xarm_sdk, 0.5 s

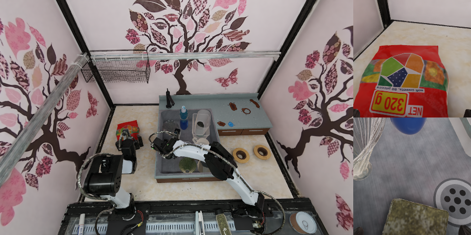R 355 60 44, 68 -24 -70, -33 -95 1, 90. L 384 354 86, 90 29 -32, 29 -96 -4, 95. Camera -126 62 885, 64 -1 -77, -2 -100 -1
right.set_servo_cartesian([355.0, 59.7, 44.1, 179.3, -45.8, -18.6])
right.set_gripper_position(806)
left.set_servo_cartesian([384.4, 353.7, 86.3, -172.6, -71.0, 9.7])
left.set_gripper_position(847)

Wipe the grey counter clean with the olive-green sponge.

right.set_servo_cartesian([355.3, 62.7, 29.5, 178.9, -44.5, -18.2])
right.set_gripper_position(812)
left.set_servo_cartesian([384.4, 353.9, 86.4, -172.6, -71.1, 9.8])
